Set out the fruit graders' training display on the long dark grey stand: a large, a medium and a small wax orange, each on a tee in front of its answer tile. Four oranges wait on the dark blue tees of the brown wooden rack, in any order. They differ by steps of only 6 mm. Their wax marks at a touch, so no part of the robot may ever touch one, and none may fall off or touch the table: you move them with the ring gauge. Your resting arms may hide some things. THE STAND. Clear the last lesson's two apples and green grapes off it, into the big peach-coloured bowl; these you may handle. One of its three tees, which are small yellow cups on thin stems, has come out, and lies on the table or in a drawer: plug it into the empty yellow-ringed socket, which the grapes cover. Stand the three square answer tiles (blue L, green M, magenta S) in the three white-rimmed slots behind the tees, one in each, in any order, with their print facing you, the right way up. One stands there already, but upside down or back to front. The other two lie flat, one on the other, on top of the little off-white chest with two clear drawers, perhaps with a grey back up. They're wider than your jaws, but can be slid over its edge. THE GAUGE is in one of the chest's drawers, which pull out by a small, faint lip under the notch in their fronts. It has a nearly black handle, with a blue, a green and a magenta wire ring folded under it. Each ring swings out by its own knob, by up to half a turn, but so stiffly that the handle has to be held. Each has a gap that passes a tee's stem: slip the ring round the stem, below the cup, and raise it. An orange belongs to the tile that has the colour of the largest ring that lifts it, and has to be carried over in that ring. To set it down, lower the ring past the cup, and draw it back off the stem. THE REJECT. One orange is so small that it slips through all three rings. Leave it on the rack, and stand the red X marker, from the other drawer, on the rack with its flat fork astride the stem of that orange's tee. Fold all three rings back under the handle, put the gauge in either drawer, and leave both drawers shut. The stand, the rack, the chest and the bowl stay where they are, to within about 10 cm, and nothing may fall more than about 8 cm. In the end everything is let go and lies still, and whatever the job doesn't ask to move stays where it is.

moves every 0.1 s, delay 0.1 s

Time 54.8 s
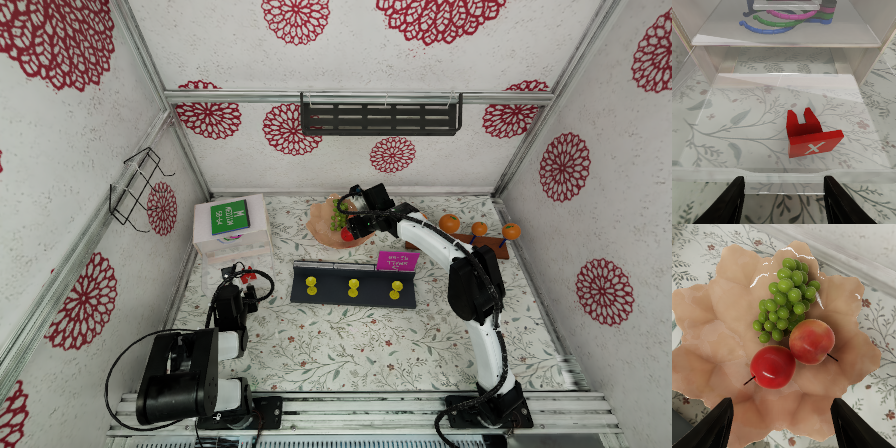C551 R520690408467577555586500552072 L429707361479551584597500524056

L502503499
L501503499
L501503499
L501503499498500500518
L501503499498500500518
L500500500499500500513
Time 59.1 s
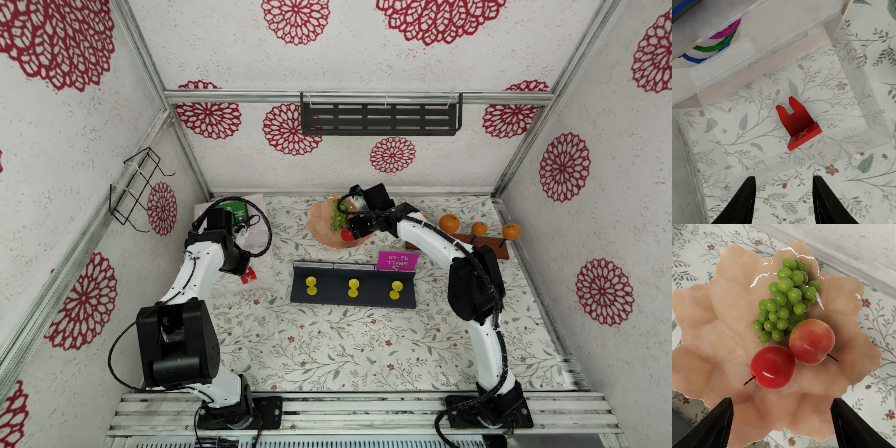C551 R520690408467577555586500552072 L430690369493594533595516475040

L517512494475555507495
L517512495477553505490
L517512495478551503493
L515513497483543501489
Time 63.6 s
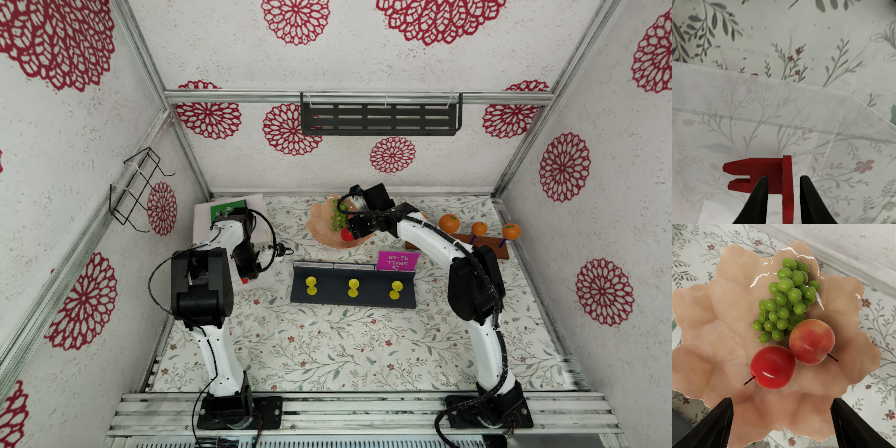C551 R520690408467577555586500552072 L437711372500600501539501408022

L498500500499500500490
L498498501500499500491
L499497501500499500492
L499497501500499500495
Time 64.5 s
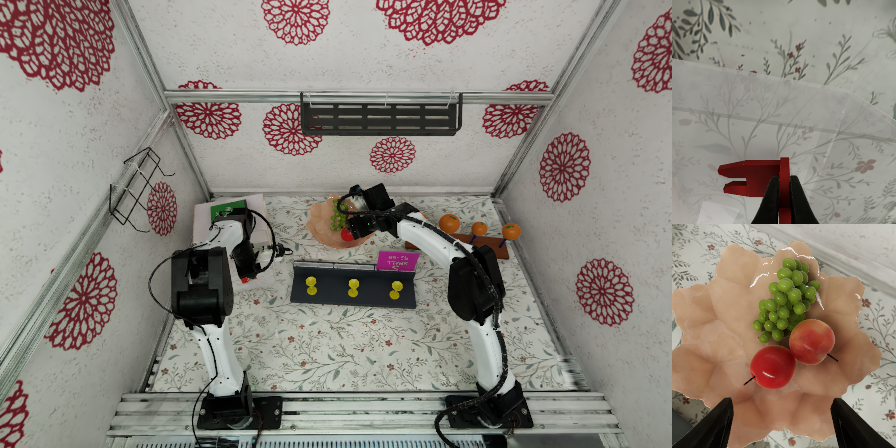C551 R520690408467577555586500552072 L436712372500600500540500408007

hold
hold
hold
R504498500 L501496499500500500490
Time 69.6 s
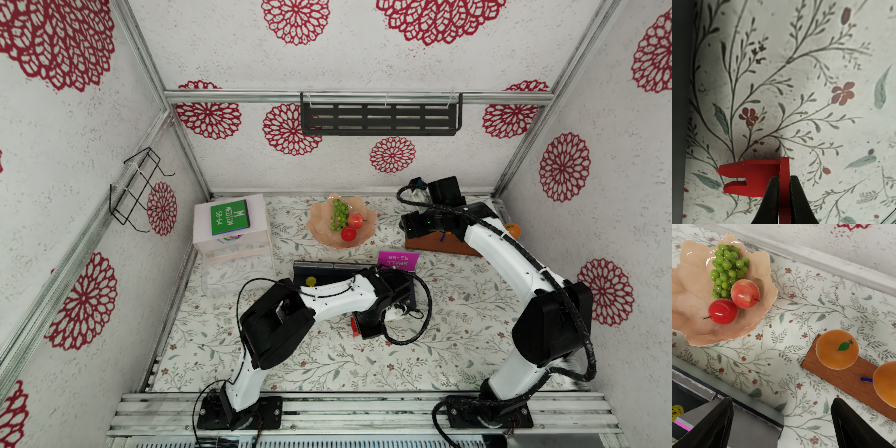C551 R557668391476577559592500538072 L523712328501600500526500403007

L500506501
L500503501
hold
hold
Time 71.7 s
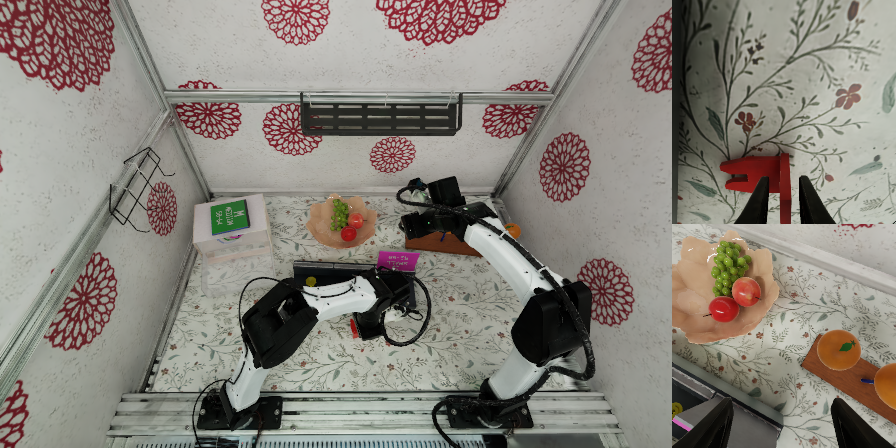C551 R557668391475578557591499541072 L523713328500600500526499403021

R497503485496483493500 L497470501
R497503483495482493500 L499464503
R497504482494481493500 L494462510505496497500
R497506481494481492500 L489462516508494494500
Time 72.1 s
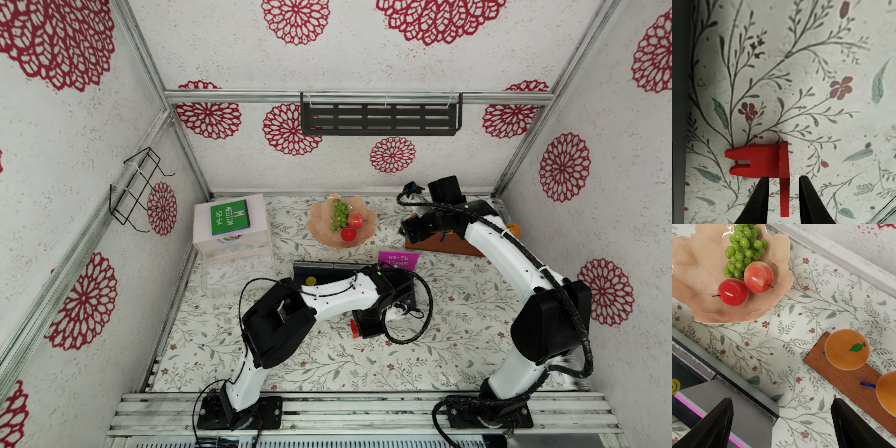C551 R556669389472580552585496552072 L523710328499600498526499403021

R498506481494480492500 L477463522512489492500
R498505480494480492500 L467467528514484491500
R498503484495485494500 L472477524512486492500
R499503484495485495500 L474480525513485491500
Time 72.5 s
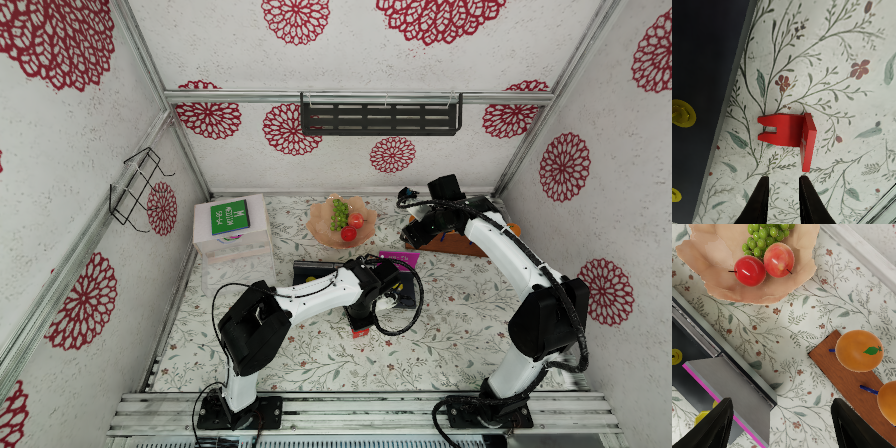C551 R556671385469585544574493566072 L517702331503600506533504406021

R499503483494484495500 L474482525514484490500
R499502485494487496500 L477484521512487491500
R499502484494486495500 L474481524514485490500
R499503482494484494500 L473482526516484489500
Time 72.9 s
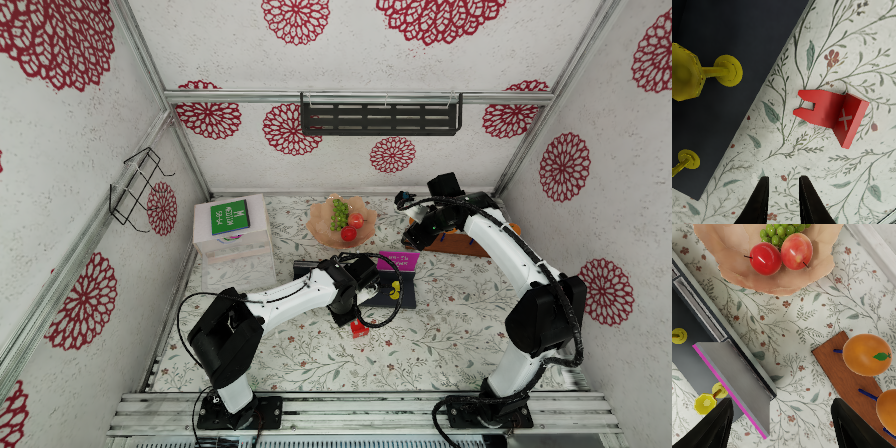C551 R555671383468587537564491576072 L506699337507598516548511413021

R499503484495487495500 L476485521513486491500
R497503483494485495500 L473485523515484490500
R496503481494483495500 L472485524517483489500
R496502483494486496500 L476488519514486491500
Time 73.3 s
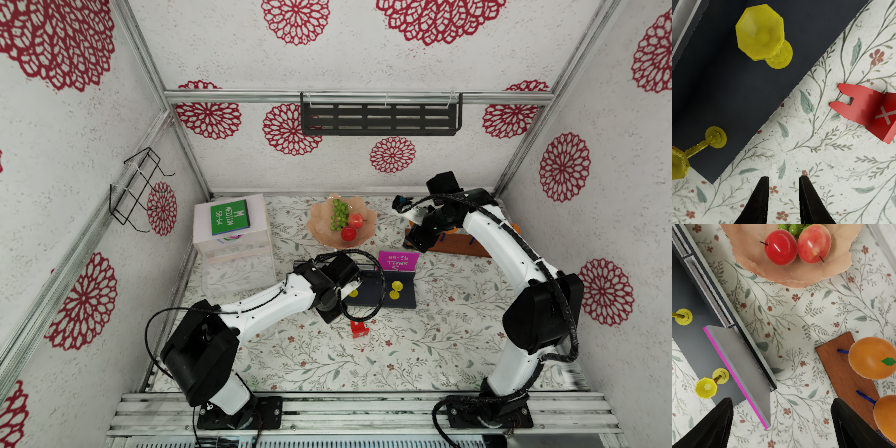C551 R555671381469590531554490584072 L497698341510596527560516422021

R496502481494485496496 L474486522515485490500
R496502480493483495500 L473485525517483488500
R496502482494486496500 L477488520514486490500
R496502481494485495492 L474487521516485490500
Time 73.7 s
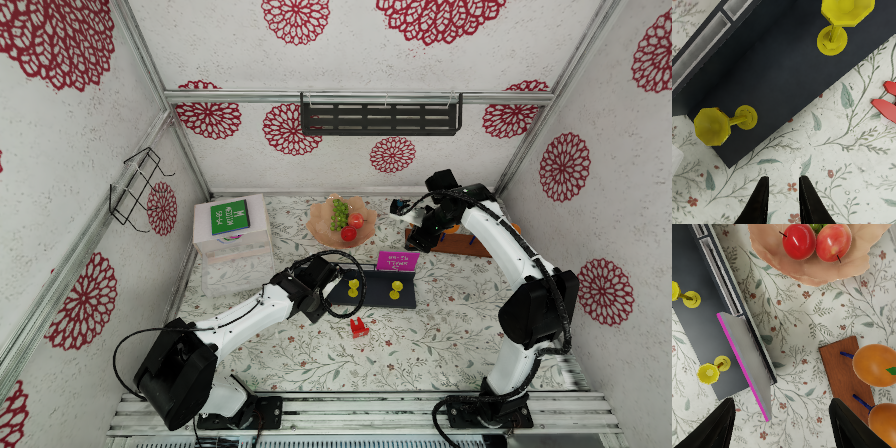C551 R555671379470592525543490590069 L486698344511592538572519434021

R495503479493483495493 L474486523518484489500
R493502480493481494486 L463489524520480488508
R492502479493479494490 L460487525521479488508
R492503478493479494482 L461485526523479487511
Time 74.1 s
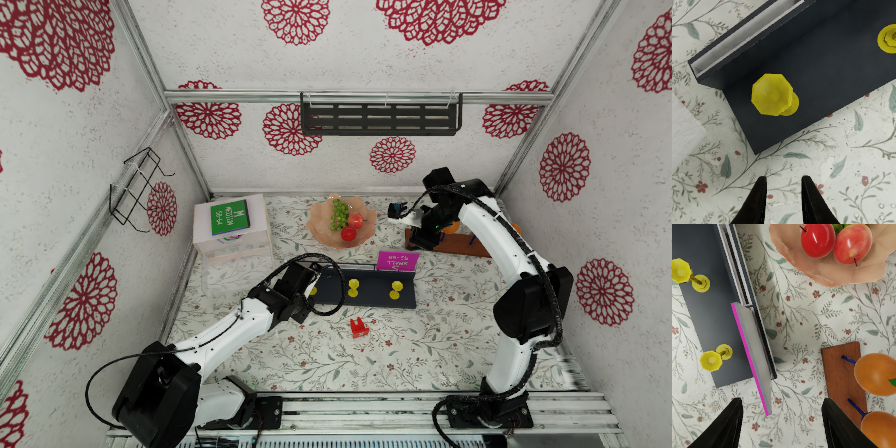C551 R555671378471594519530490595055 L475700347510586549584519449027

R492503478493480494487 L461485526524480487507
R494502481493485496492 L474483522520486490500
R494504484494488497489 L474482522520486490508
R494505487495491497490 L471481522521485490508
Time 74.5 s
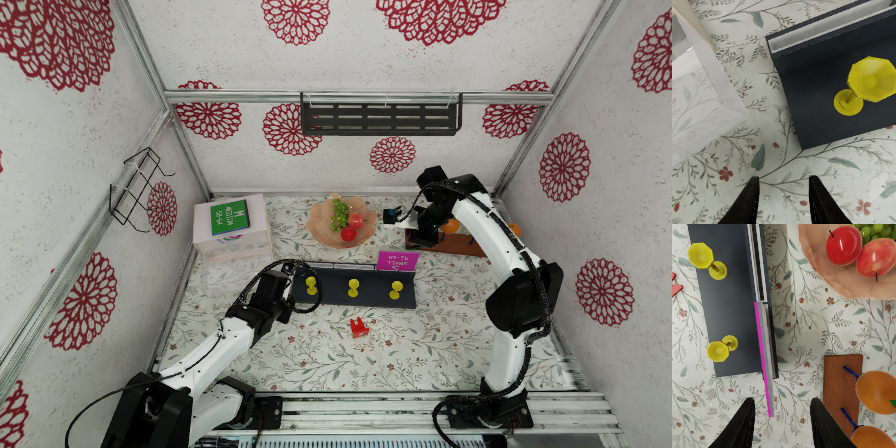C551 R553672377473595514516490598040 L463701349506579561593518467035

R494505488496493498494 L475483518518487491500
R493506489496494498500 L472484517519487491508
R493508489496495498500 L470482519521486490508
R495508489496496498500 L474483516518488492500
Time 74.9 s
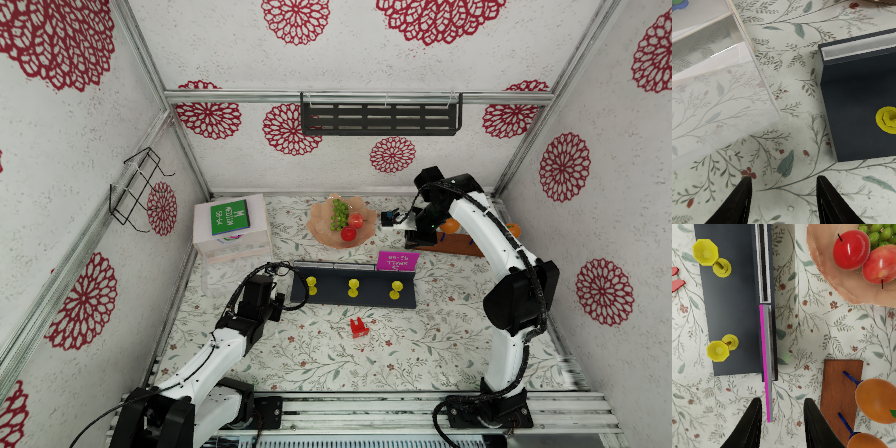C551 R552673377473596512510491599030 L453702352500570571598515485048

R495510489496496498500 L473483516519488492509
R496513489496497498500 L470483517521488492509
R496513489495497498500 L472484515519489493505
R497512488495497498500 L471488512517488493511
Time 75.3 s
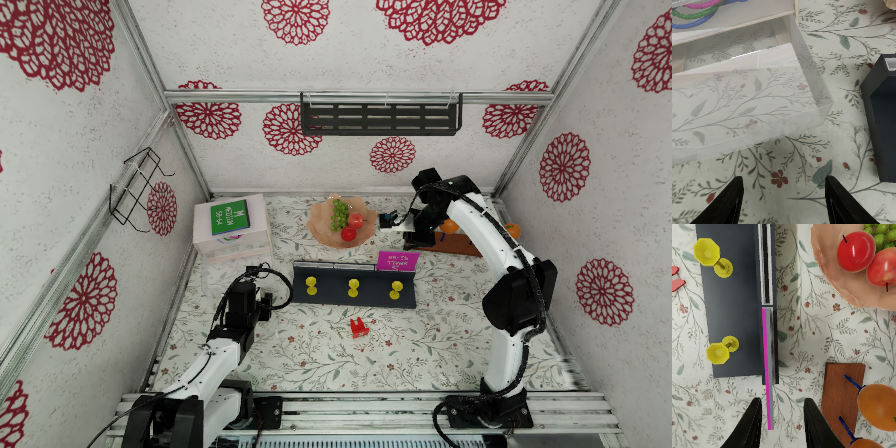C551 R551674376473596511508491599030 L442704353492563577599510502058

R497510488496497498500 L471489513518487493511
R497511487495498498500 L472490511516488494507
R497509487495498498500 L476492511514490495505
R497505489496498499500 L480487515515492497505
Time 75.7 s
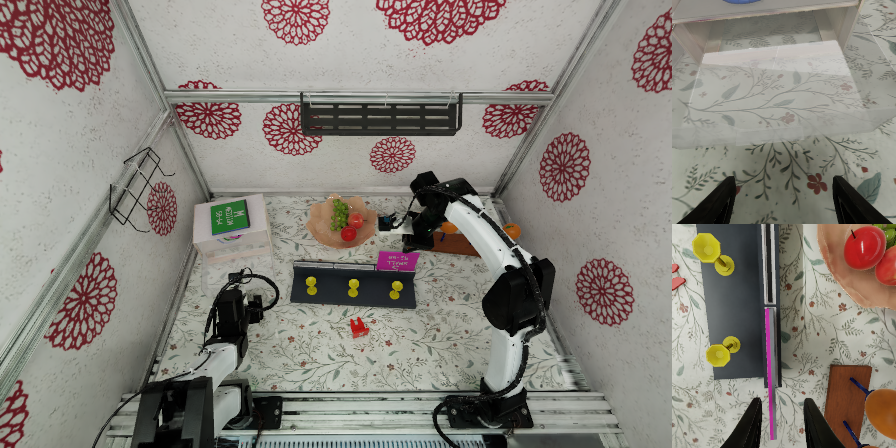C551 R551677376473596509508492599030 L433708352484560578598505517070

R498504489497498499500 L486487523513494498500
R498504489496498499500 L492487529511497499500
R498504488496498498500 L494483543511499500500
R498501489497498499500 L493476556513499501500
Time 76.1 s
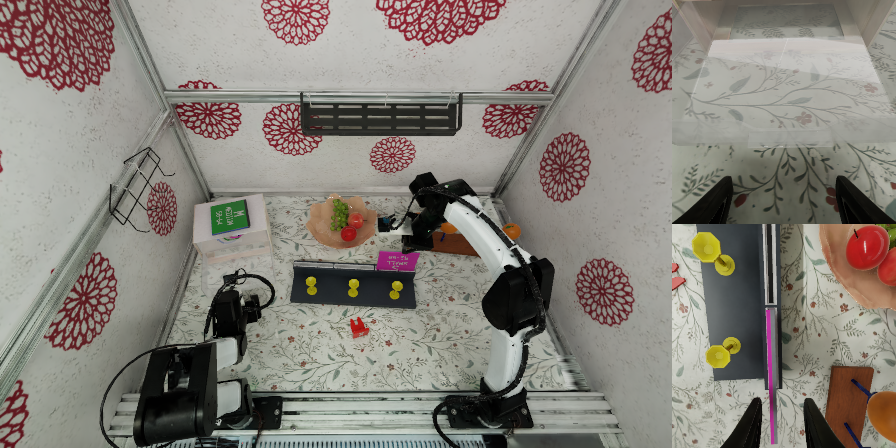C551 R551677376474596509508493599030 L429712354481560577597502522073

R499501491497499499500 L494472550514499501500
R502501493 L491473548513499501500
R502499496 L488476548512499501500
R501498498 L487477547511499501500
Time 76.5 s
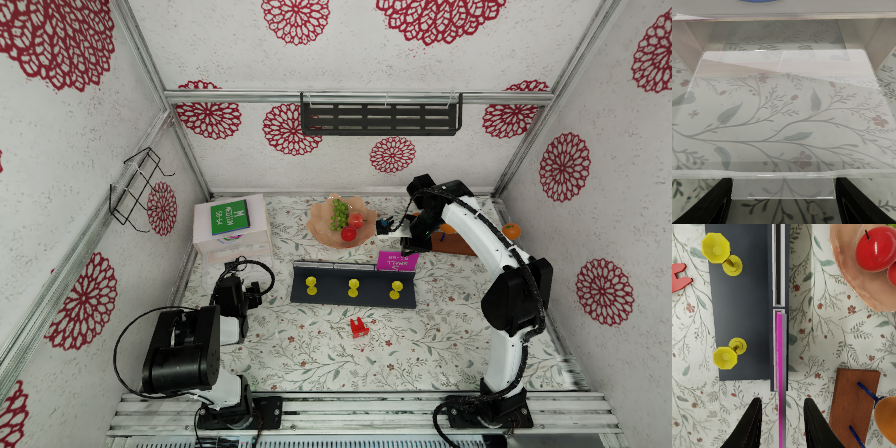C551 R550678374474596507506495600030 L428713366481560578597501523073

R501498499 L487477549511500501500
R500498500 L486476545511499502500
R500498501 L486477544511500502500
R500498501 L489477533510500502500
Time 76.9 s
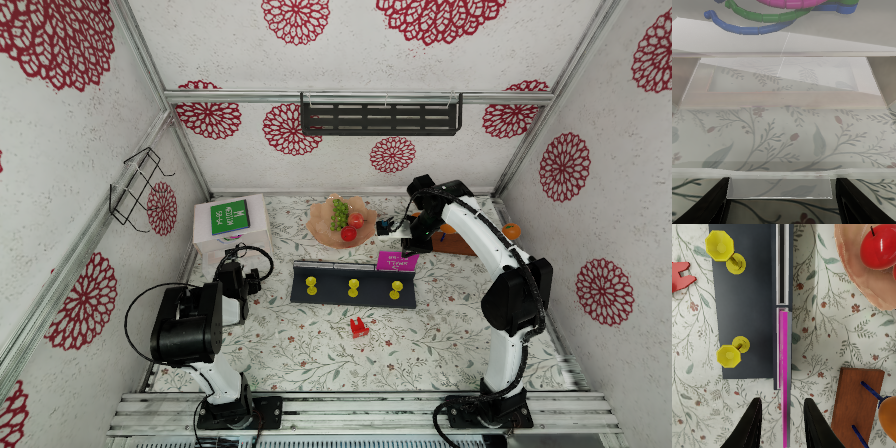C551 R550678373475597505506496600030 L426713377480559579597501524073

R500498501 L490477529510500502500
R500498501 L490478528510500502500
R500498501 L490479529509500502500
R500498501 L490479527509500502500
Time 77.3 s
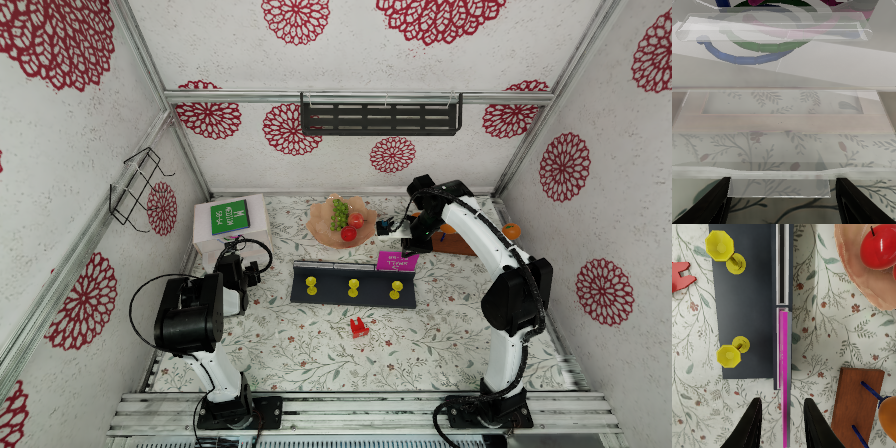C551 R550678373475597505506496600030 L424713383480557580597501524073

R500498501 L491479523509500502500
R500498501 L492480521508500501500
R500498501 L492481520508500501500
R500498501 L492481521508500501500
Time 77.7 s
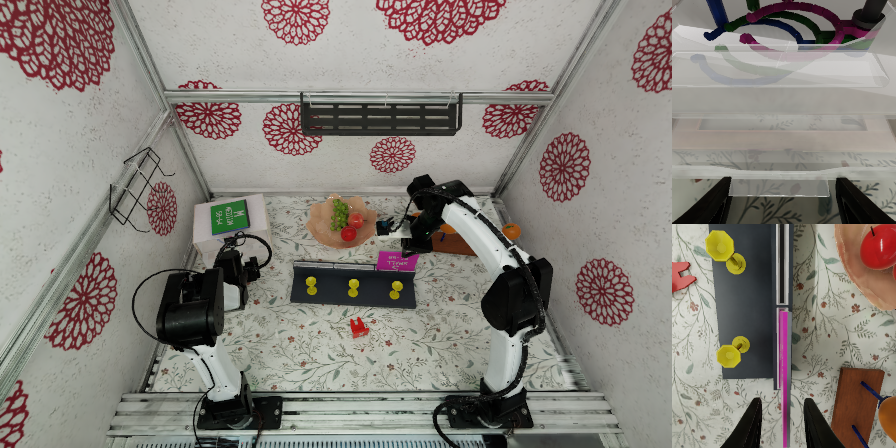C551 R550678373475597505506496600030 L423712387480556580597501524073

R500498501 L492482518507500501500
R500498501 L493482517507500501500
R499498501 L493483515507500501500
R499498501 L493484514507500501500
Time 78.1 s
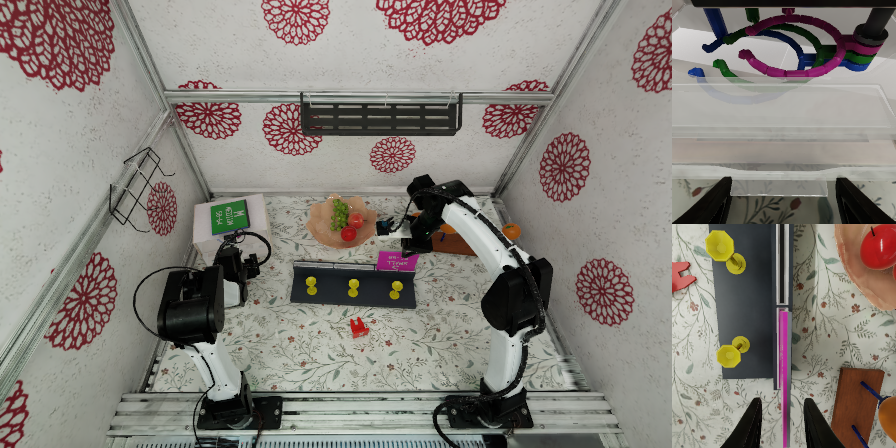C551 R550678373475597505506496600030 L423712389480555581597500524073

R499498501 L494484513506500501500
L494484512507500501500
L494483512507500501500
L494483511507500501500
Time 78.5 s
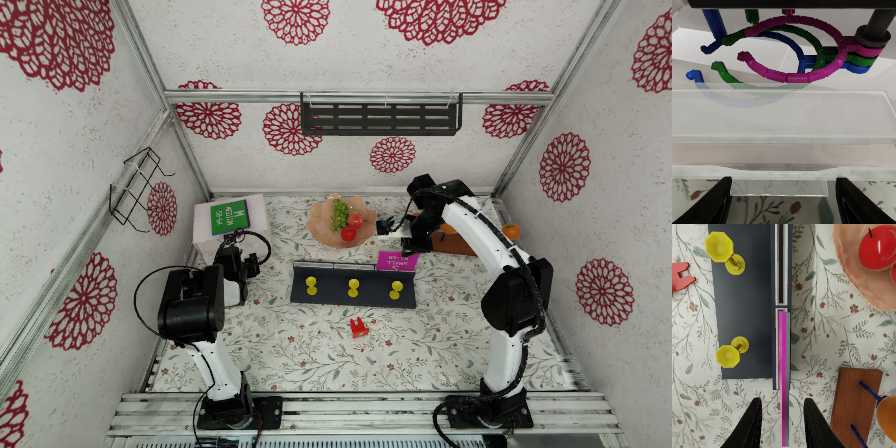C551 R550678373475597506506495600030 L423712390480555581597500524073

L495484511506500502500
L496486509505500502500
L498490506504501501500
L499495502
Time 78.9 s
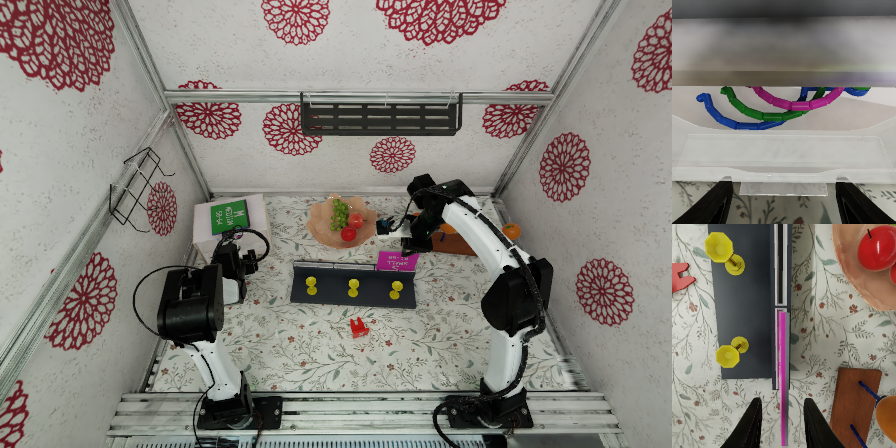C551 R550678373474596506506495600030 L421709392479552583597500524073

L499497501
L500498500
hold
hold
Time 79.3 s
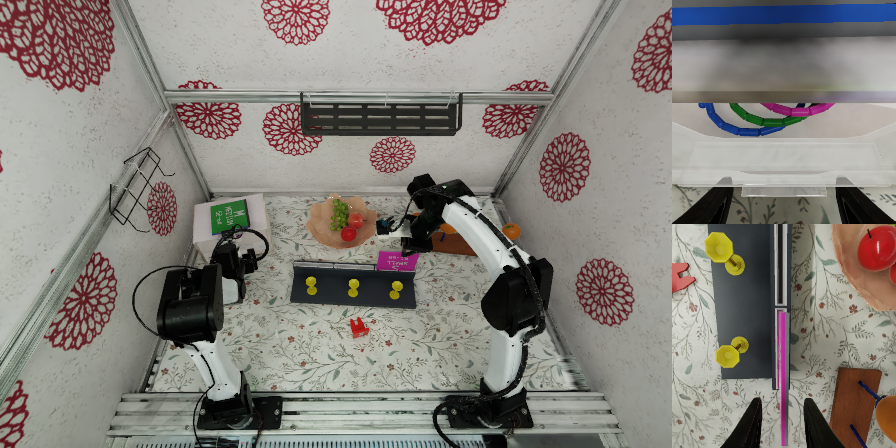C551 R550678373474596506506495600030 L421708393480551584597500524073

hold
hold
hold
hold
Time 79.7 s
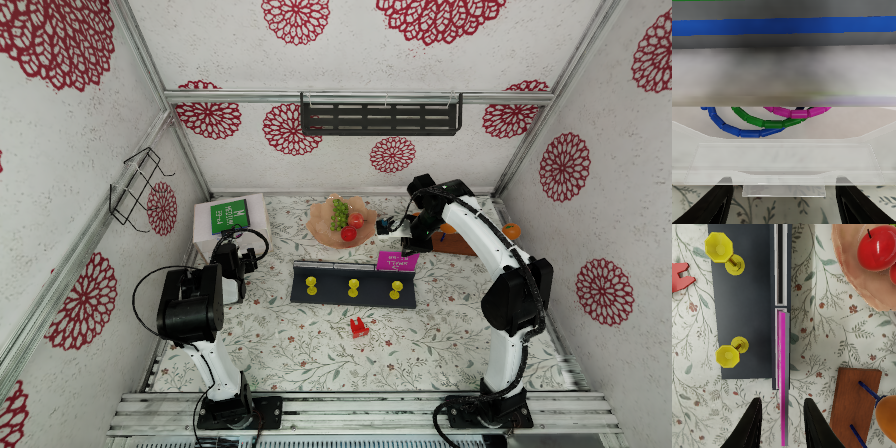C551 R550678373474596506506495600030 L421708393480550584597500524073

hold
R499503500 L501500496
R499505501 L501499494
R498512502499500500500 L503496488
R497516502 L505494484
R496518501497500500500 L506493485
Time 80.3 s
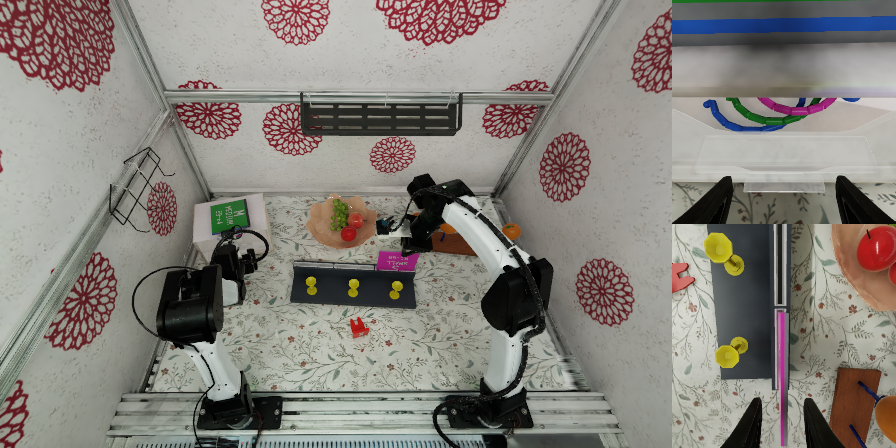C551 R550678374474596506506495600030 L421707392480549585597500524073

R496520501496500500500 L505494487
R495521501496500500500 L506499486496500500500
R495524500495500499500 L507503485495500499500
R496527500495500499500 L507504485495500499500
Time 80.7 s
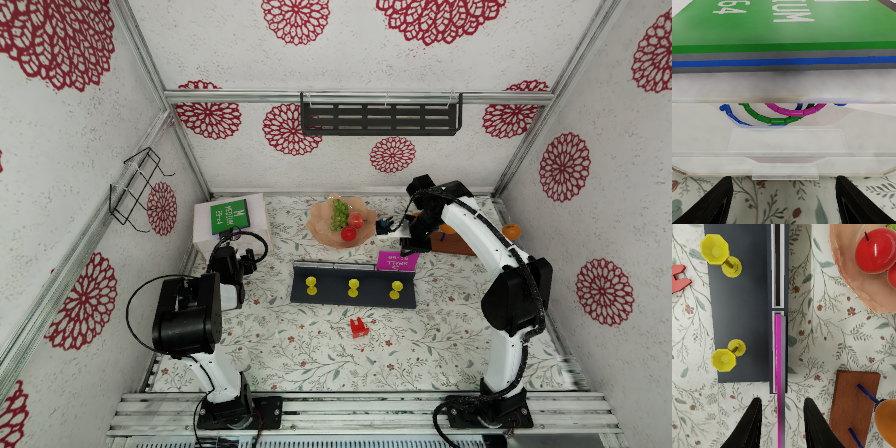C551 R549679374473596507506494600030 L422703390479546586597500524073

R496526500494500499500 L506506486494500499500
R496526499494500499500 L505507486494500499500
R495525499494500499500 L505506486494500499500
R496523499495500499500 L505507487494500499500
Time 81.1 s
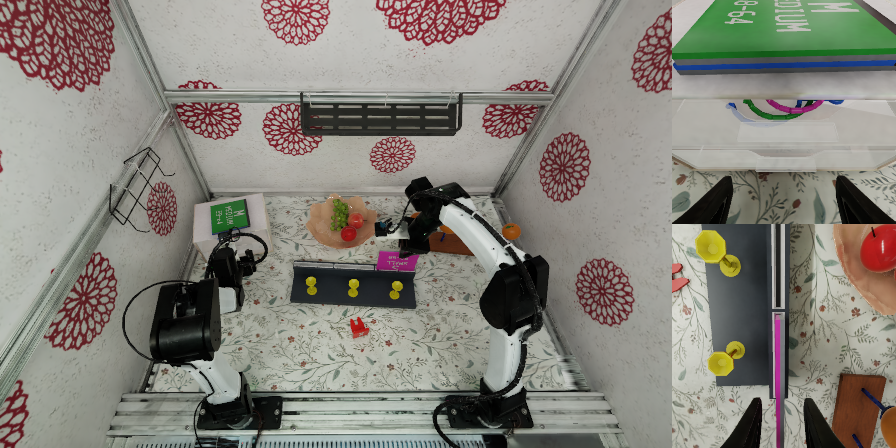C551 R549681375473596506506496600030 L422701387479546586597500524073

R497521498495500499500 L505508489494500499500
R497520497495500499500 L505510491494500499500
R497519497495500499500 L505511492494500499500
R497519497495500498500 L504511492494500499500
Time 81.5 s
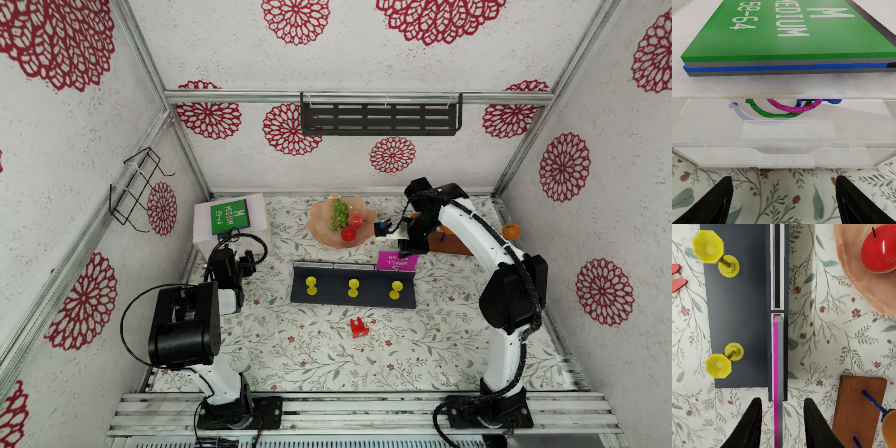C551 R549682375473596505506496600030 L422700386479546586597500524073

R497519497495500498500 L504509493495500499500
R498517498496500499470 L503506495496500500500
R499511498497500499470 L502503497
R500503500499501500488 L500502499
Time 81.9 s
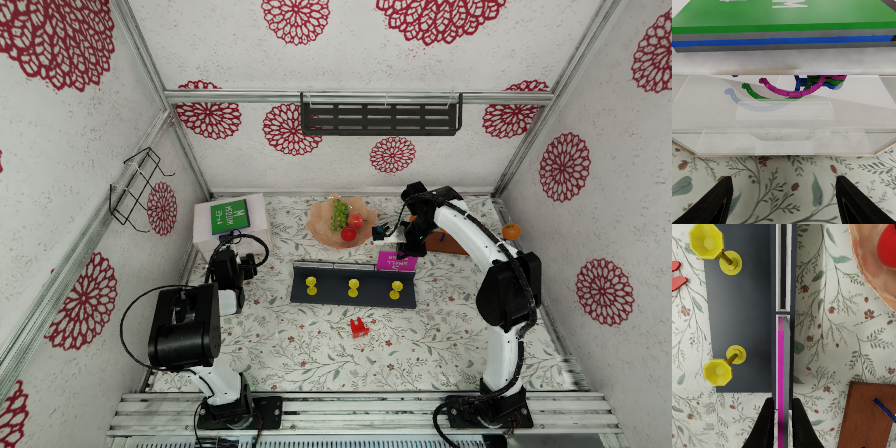C551 R548686374474597502506500600009 L423703384480550584597500523073

R500501500500500500495
R500501500500500500495
R500501500500500500495
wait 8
R500499500
R500498500
R500495499
R501493499499500500495
R501488498
R501483498499500499495
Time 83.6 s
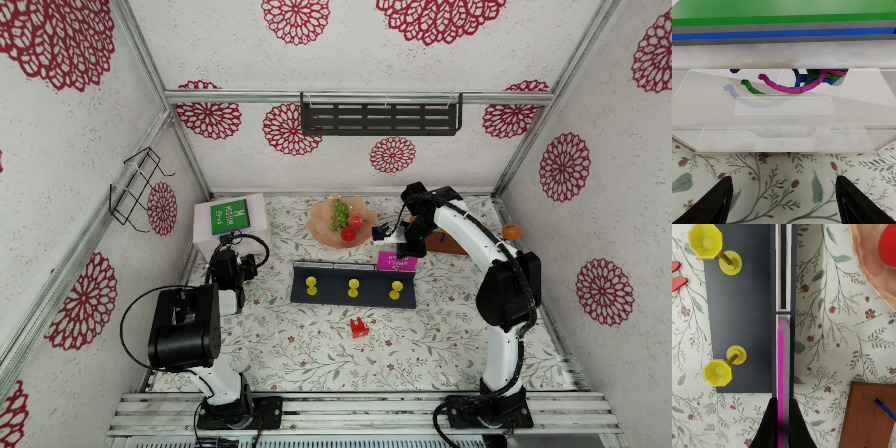C551 R548686374474597501506500600006 L423703384479551584597501524073

R501476497
R501469496
R502464494500500501495 L505498500501503501500
R502463493 L509497499500505503500
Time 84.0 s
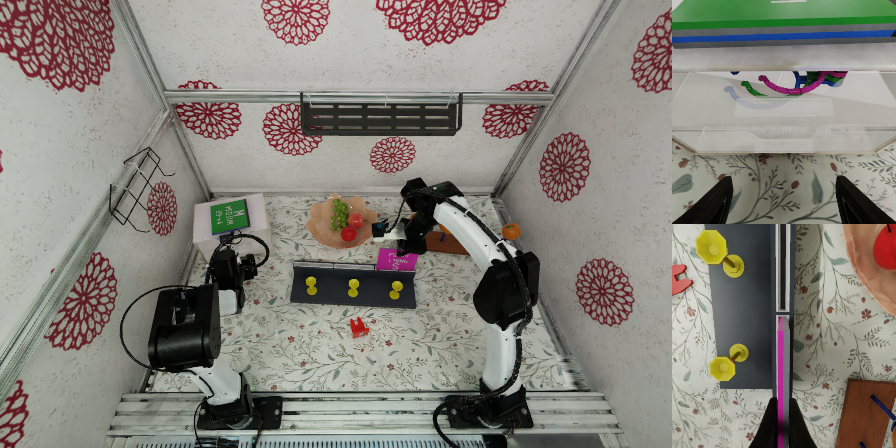C551 R548682374475597501506501600006 L423703384479550584597501524073

R498452493503503505495 L520491497501512507500
R495442493506506509495 L531486494502518511500
R491432492506513516495 L544476490504524515500
R489423491506519522495 L553468489506529517500
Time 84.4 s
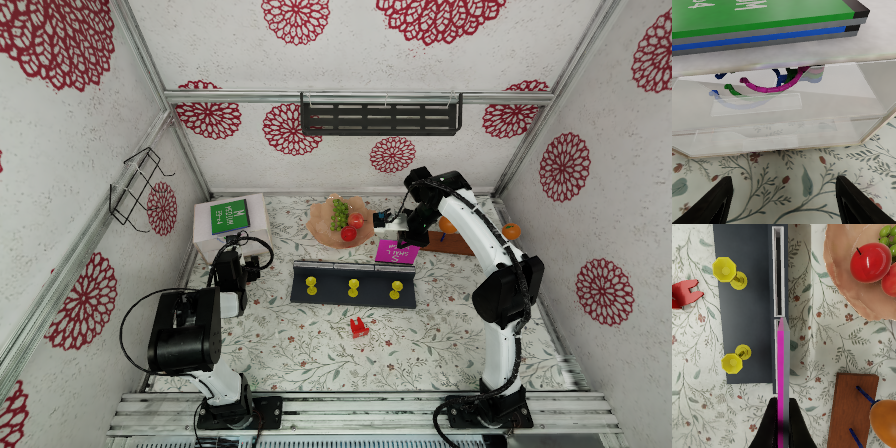C551 R546673375470595504509499600006 L428701383484549586599507514073

R487421492501526529495 L558464487508532519500
R485423493496531533495 L559467485508532520500
R487435499489533535495 L560472482508532521500
R487445506483534536495 L560476481508532522500
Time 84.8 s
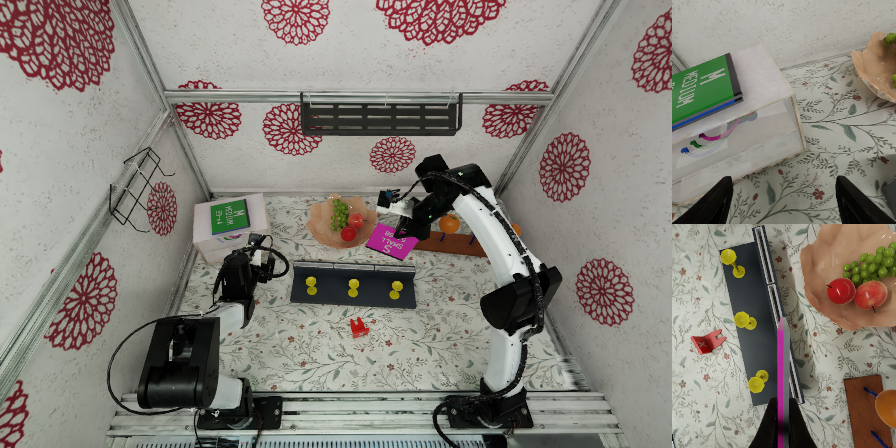C551 R542657373452587510532507594006 L445688381503537593596525487073

R487453509478532536495 L560476481509531522500
R488457509475531536495 L560474481511531522500
R489459508472528535495 L560474481513530522492
R491459507470526534495 L559473481514529522492
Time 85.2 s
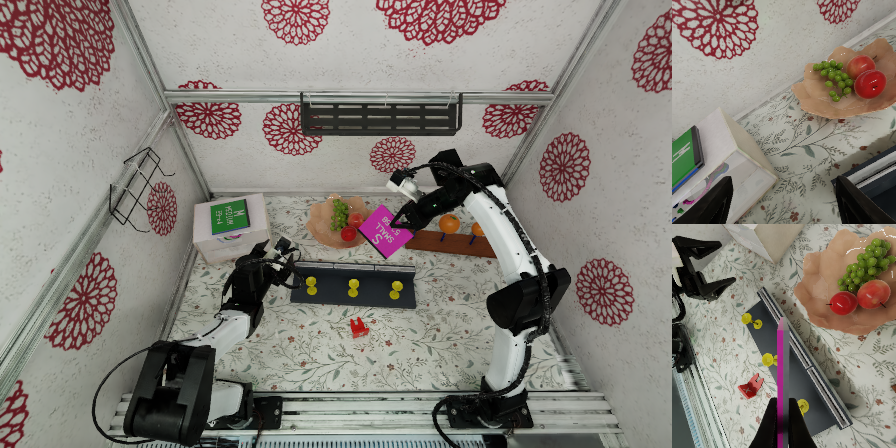C551 R539652376434574511554536576006 L462678377523528593584544467073

R494459506469523533495 L559470482517528521489
R496462505467521532495 L559465483519528520493
R499468503465518529495 L559459484522528519490
R500471501464516528495 L558456484524528518493
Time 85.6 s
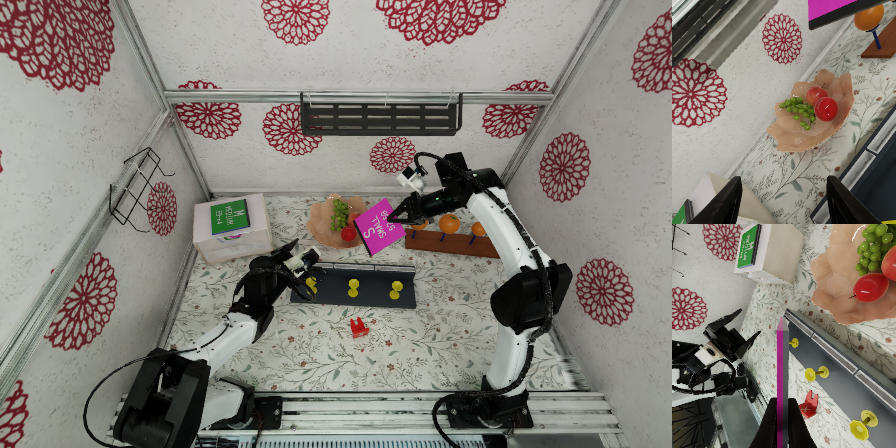C551 R537651379418557507555574539006 L480671371544521587561564454060

R502474499464514526495 L557457483524526516490
R504480497463512524495 L556459482524525514494
R506479496469509520495 L548466485520521511495
R507477495475507517495 L540473488517517509500
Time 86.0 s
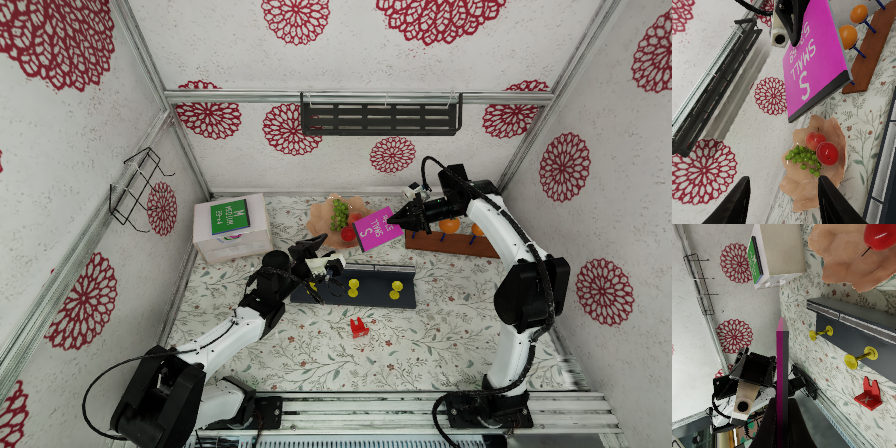C551 R537655380408539501539591485006 L500658366565510575535584458048

R507474495485505513495 L529481495512511506500
R506475495492503510495 L524486500508508503500
R505472496500502507495 L519490505505505501500
R504468496505501506495 L517492508503504500500
